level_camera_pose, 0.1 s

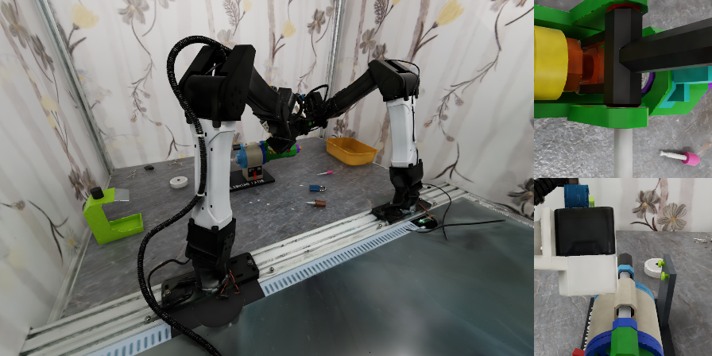R 57 234 823, -90 12 -41, -42 -3 91, 22. L 73 289 753, 24 72 65, 76 -56 34, 13. Camera 430, 0 48 88, 100 0 0
R514559456410512459458497591022 L518572438524572565576444534013

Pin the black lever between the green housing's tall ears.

R514559456410513459458497591000 L517573441525572564576444533000
